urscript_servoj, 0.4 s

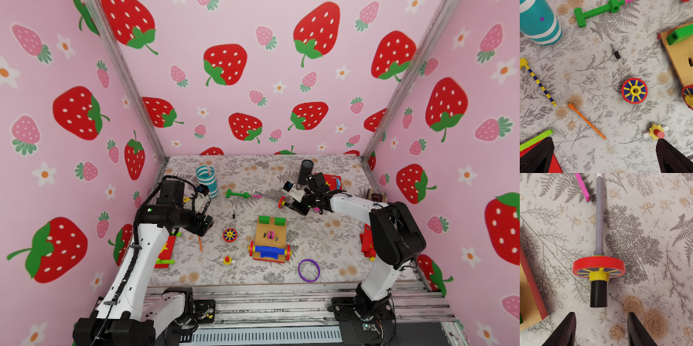R joints 22 102 62 -14 -15 -35, 394 -105 72, 44 45 -78, 83 -54 15, 45. L joints -3 62 61 -60 13 24, 250 259 193, 45 -25 -86, -49 -87 0, 87. Camera -132 66 863, 67 -2 -74, -2 -100 1
servoj([0.3808, 1.7850, 1.0817, -0.2392, -0.2624, -0.6036]) # right
rq_move(135) # right
servoj([-0.0444, 1.0775, 1.0574, -1.0512, 0.2256, 0.4160]) # left
rq_move(23) # left

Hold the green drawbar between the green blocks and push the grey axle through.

servoj([0.3302, 1.7826, 1.0291, -0.1750, -0.3816, -0.5984]) # right
rq_move(134) # right
servoj([-0.0381, 1.0862, 1.0544, -1.0417, 0.2391, 0.4234]) # left
rq_move(22) # left
